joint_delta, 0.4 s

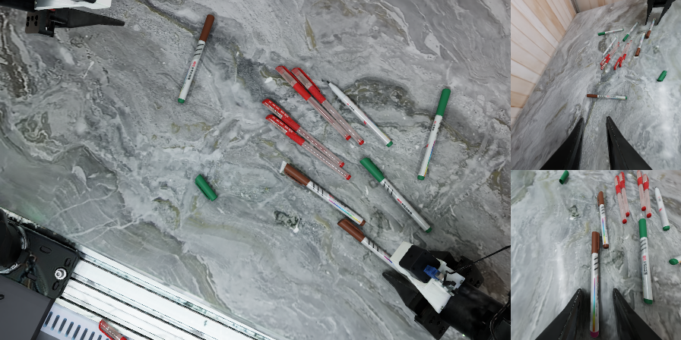R joints -6 83 21 -18 -45 -78, 201 -208 14, 20 69 -70, 96 -26 1, 42. L joints 16 90 62 -48 52 92, 333 261 159, 35 -71 -61, -93 -23 -27, 29. Camera 145 -10 746, 13 6 -99, 41 -91 0

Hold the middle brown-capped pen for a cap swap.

R498513497504502496458 L500500500500500500501
